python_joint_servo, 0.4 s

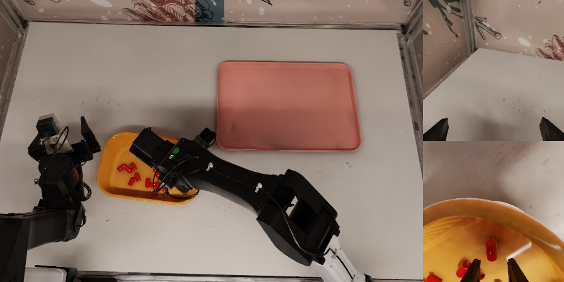R joints 58 127 98 -47 13 95, 289 78 33, 30 7 -95, -61 -76 -24, 25. L joints -2 87 12 61 -20 -6, 359 342 120, 93 31 -22, 32 -95 1, 88. Camera 5 -7 930, 37 1 -93, 2 -100 0
right.servo_j([1.013, 2.225, 1.707, -0.820, 0.229, 1.653])
right.gripper.move(0.025)
left.servo_j([-0.043, 1.512, 0.218, 1.064, -0.352, -0.108])
left.gripper.move(0.088)

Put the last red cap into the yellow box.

right.servo_j([1.016, 2.179, 2.028, -1.165, 0.233, 1.652])
right.gripper.move(0.026)
